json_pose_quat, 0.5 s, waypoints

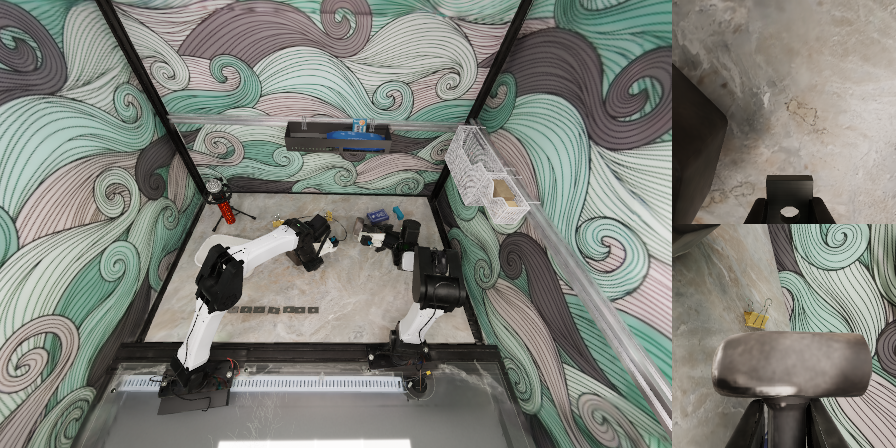R 408 -262 150, 73 64 -23, 49 -26 83, 20. L 315 -54 72, 7 -15 -99, -90 -43 0, 22. Camera -146 -61 882, 62 -10 -77, -12 -99 3
{"right": {"position": [0.408, -0.262, 0.150], "rotation": [0.095, 0.503, 0.601, 0.614], "gripper": 0.020}, "left": {"position": [0.315, -0.054, 0.072], "rotation": [0.046, 0.843, -0.531, 0.071], "gripper": 0.022}}

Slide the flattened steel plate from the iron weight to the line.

{"right": {"position": [0.417, -0.295, 0.118], "rotation": [0.015, 0.758, 0.375, 0.533], "gripper": 0.000}, "left": {"position": [0.202, -0.080, 0.080], "rotation": [0.082, 0.699, -0.705, 0.086], "gripper": 0.011}}
